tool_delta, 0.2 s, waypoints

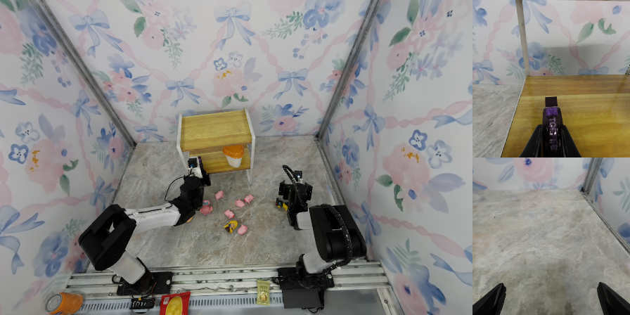R 250 818 482, 21 41 89, 98 -7 -19, 92. L -186 691 505, -5 12 99, 100 0 5, 21. Camera 892, -3 78 62, 100 3 0

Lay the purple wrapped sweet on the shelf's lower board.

R500500500 L497507509498500500496
